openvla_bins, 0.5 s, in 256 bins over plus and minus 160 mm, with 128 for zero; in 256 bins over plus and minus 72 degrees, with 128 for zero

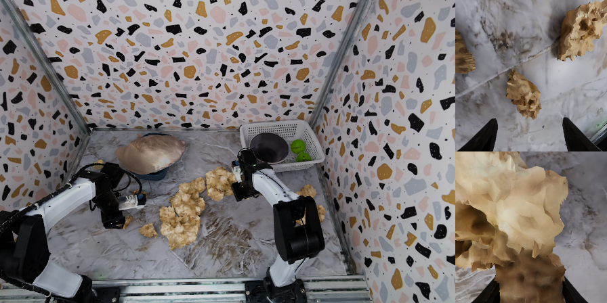R 59 167 959, -15 42 89, 91 -29 28, 50. L -398 244 885, -2 65 76, 39 71 -59, 68. Camera 930, 4 -63 -78

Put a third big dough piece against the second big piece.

128 128 128 128 128 128 20 128 128 128 127 128 128 188
